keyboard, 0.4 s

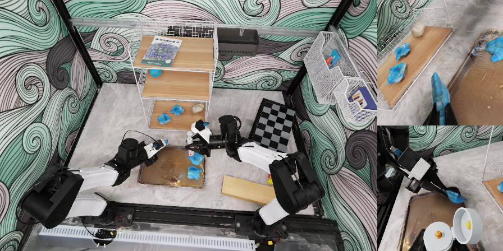R 6 736 403, -94 32 9, 16 21 97, 27. L -124 808 427, 62 45 64, 52 38 -77, 5. Camera 894, 1 83 56, 100 -1 0

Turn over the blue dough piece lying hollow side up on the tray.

R> x27 L> f1 k30 q22 l31 x5
